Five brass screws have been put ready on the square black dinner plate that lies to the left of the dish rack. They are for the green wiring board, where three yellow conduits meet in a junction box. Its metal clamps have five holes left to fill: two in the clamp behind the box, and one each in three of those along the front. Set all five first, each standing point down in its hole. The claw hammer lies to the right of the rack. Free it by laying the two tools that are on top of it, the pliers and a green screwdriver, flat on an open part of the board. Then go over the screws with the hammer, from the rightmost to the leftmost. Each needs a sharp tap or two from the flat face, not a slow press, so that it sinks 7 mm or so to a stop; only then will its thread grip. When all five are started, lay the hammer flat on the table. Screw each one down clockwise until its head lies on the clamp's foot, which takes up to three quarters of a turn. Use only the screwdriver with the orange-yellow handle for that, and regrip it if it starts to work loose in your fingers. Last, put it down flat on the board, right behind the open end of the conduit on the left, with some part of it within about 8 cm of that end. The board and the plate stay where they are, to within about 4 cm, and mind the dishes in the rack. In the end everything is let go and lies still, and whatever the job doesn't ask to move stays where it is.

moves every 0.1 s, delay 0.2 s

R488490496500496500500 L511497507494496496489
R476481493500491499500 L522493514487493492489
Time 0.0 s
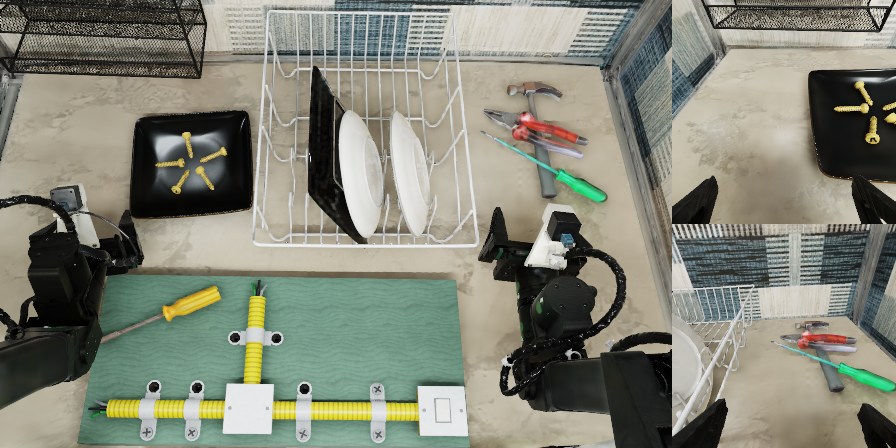C566 R575689340509514599600503491094 L412700341483544588598504517091

R456466484499483499488 L538485526479487487477
R443460478497477497488 L545479531473482483483
R434469469490472494484 L546492527466477481474
R430480466483470490490 L543518516457475481482
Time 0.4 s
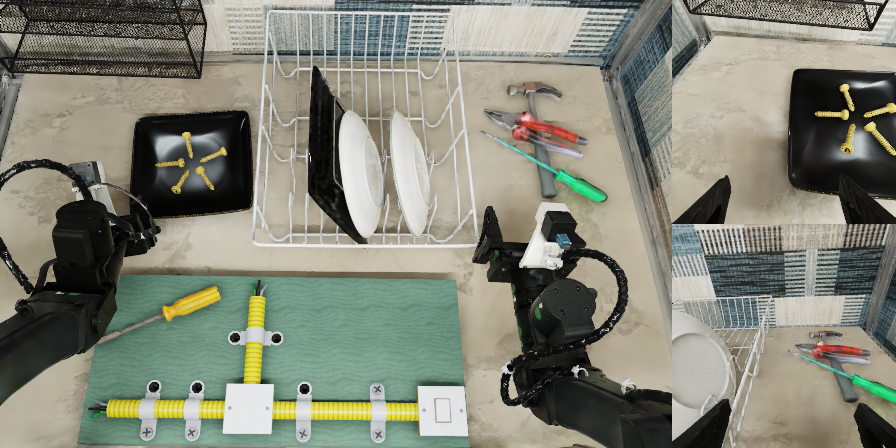C566 R562674334492508599600503508080 L428689355486557581597492523062

R430499464474469485485 L540542504451475482473
R431513463468469480490 L540548498449475482482
R435524464465470475486 L535541493455478484481
R439528463465470473491 L532532490461481486489
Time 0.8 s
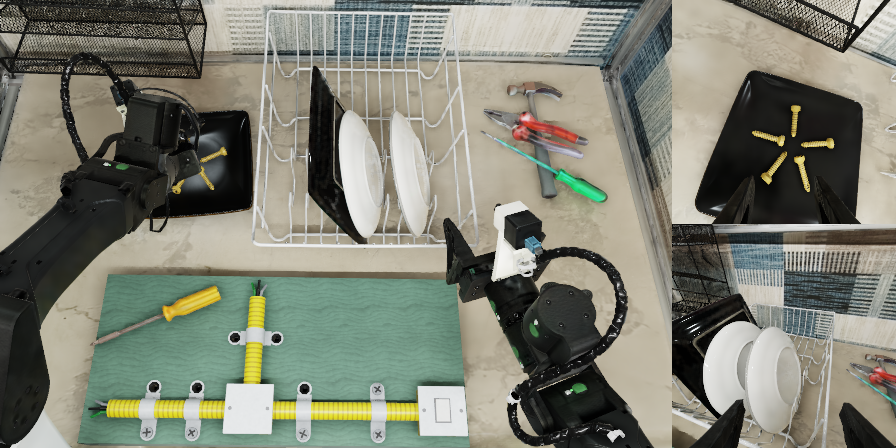C566 R541664326464520591593498537063 L442693367487582556589485543032

R441526462467470472486 L518522478471487491494
R442522459469470472490 L507514473479492496500
R443513450472469474484 L499509471485496500500
R444506443474469476489 L499504480490498501500
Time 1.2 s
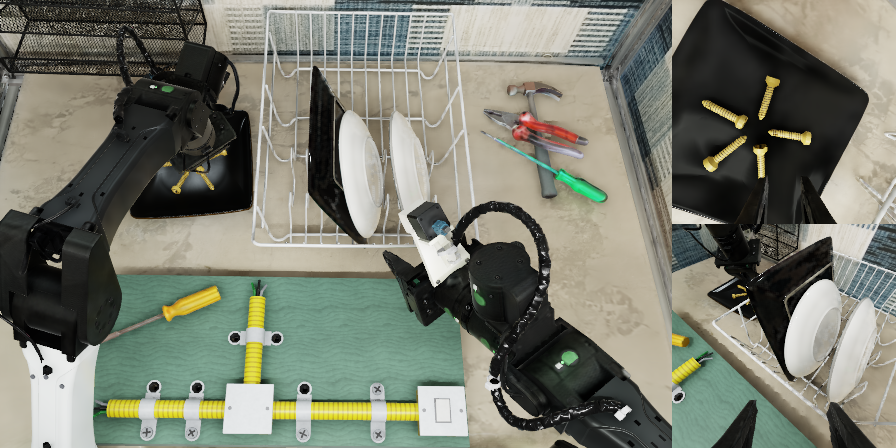C566 R519668316449557564574492566046 L451700370492595532580487559022

R458502444478473481489 L500501488494499501500
R470501449481478484494 L500500491496499501500
R490504465487487488500 L501500494497500501500
R500504479492493492500 L501502495
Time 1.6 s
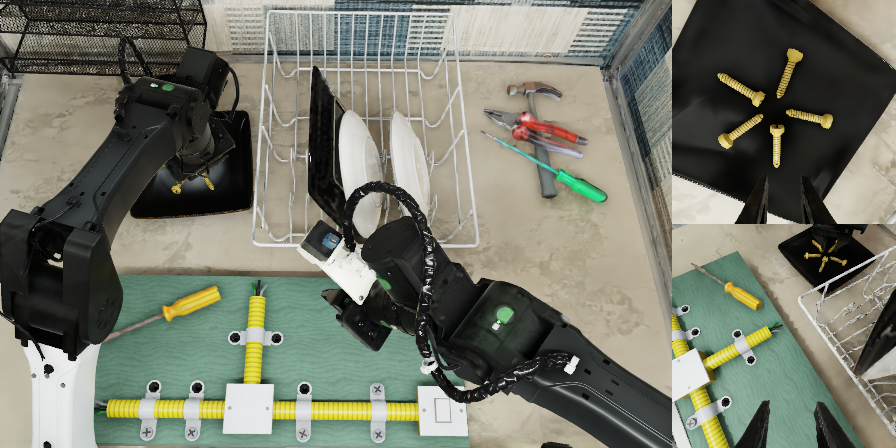C566 R501667302446577534550497586030 L450701366491596526578491562022

R505503488495496495500 L500501498
R503500493497497498500 L499502499
R501498495498497499500 L499502500
R499496496 L499502501
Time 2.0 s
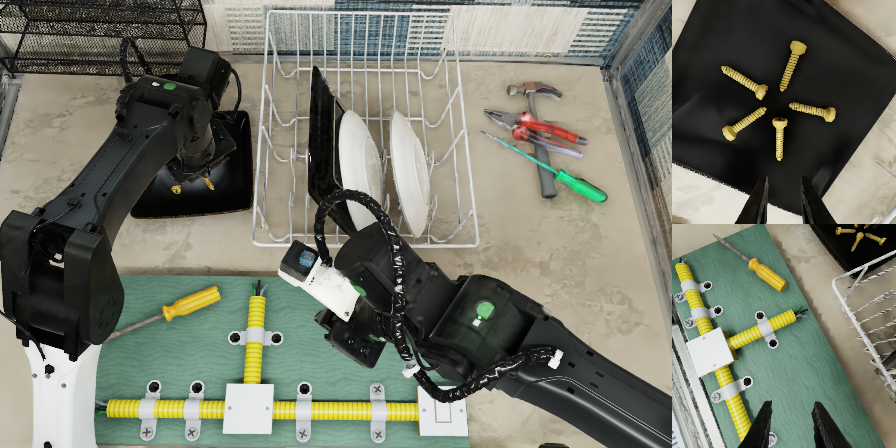C566 R501669297450583526546499589030 L450700365491597524578492562022

R499496498
R499497499
hold
hold
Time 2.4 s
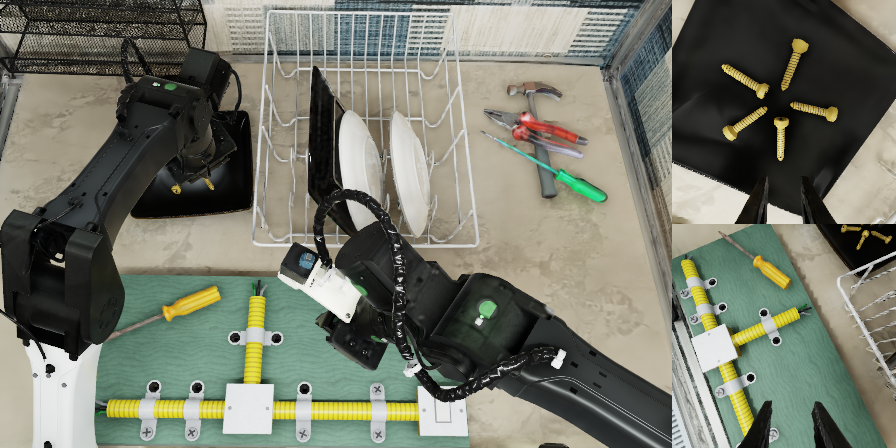C566 R501668296450583525544500590030 L450701365491597523578493562022

hold
hold
hold
hold
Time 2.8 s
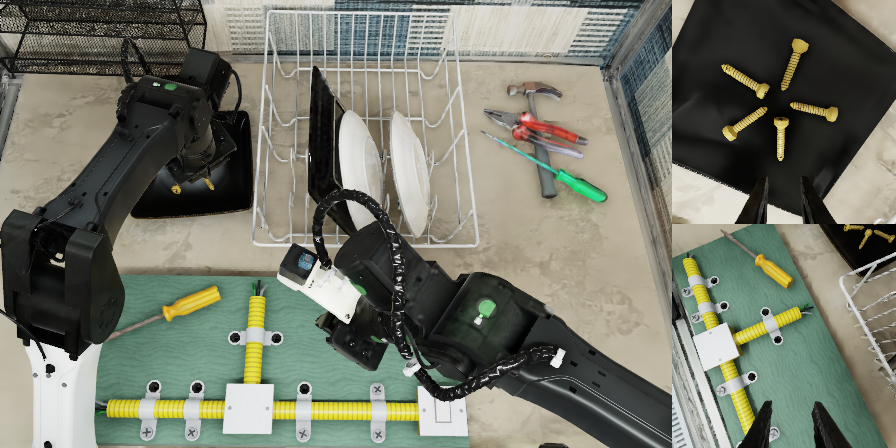C566 R501668296450583524544500590030 L451701365491597524578492562022

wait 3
L499508499
L499515499500501500500
L499523499
L499526498499502500500
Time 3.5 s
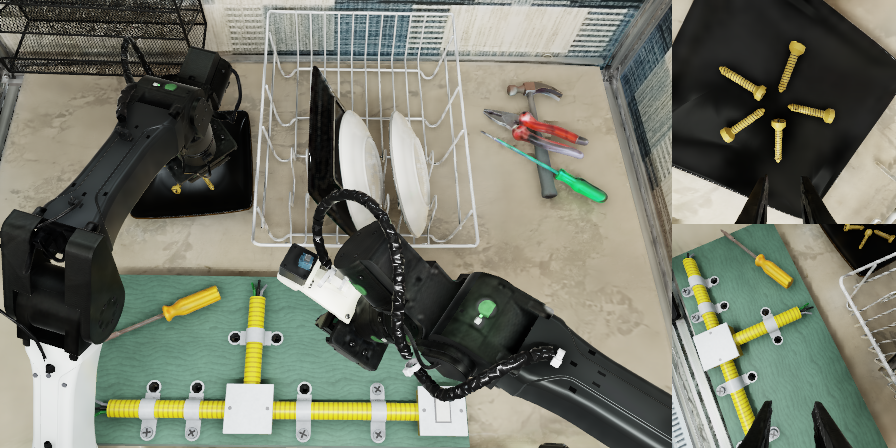C566 R501668296450583524544500590030 L451702366491597525578491561022

L500523500500503500500
L501523501500503500500
L501521501
L500518501
